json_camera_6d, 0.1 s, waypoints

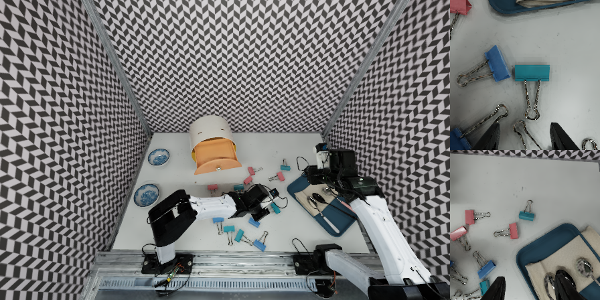R 353 83 741, -5 -8 100, 100 -9 4, 46. L 176 261 827, 58 28 77, 41 71 -57, 45. Camera 880, -1 -63 -78
{"right": {"position": [0.353, 0.083, 0.741], "rotation": [-0.082, -0.993, -0.085, 0.995, -0.085, 0.041], "gripper": 0.046}, "left": {"position": [0.176, 0.261, 0.827], "rotation": [0.702, -0.649, -0.292, 0.414, 0.706, -0.574], "gripper": 0.045}}

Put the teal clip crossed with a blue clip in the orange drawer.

{"right": {"position": [0.352, 0.081, 0.736], "rotation": [-0.076, -0.992, -0.102, 0.995, -0.082, 0.055], "gripper": 0.046}, "left": {"position": [0.184, 0.271, 0.840], "rotation": [0.704, -0.644, -0.299, 0.405, 0.710, -0.576], "gripper": 0.044}}
